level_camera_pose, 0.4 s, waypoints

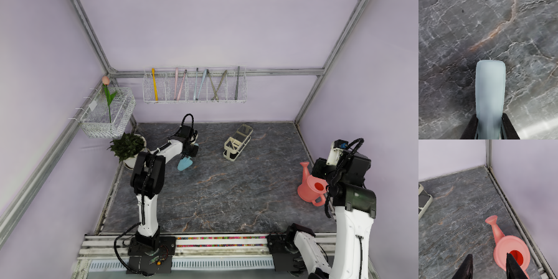R 443 583 350, 28 58 76, 94 0 -35, 35. L -104 839 586, 17 89 42, 94 -1 -35, 23. Camera 884, 0 78 63, 100 0 0
R611646337528558576594500465035 L474710396517589542594499465023

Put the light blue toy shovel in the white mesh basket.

R611646337528559576594500465036 L474704397517587545594499466000
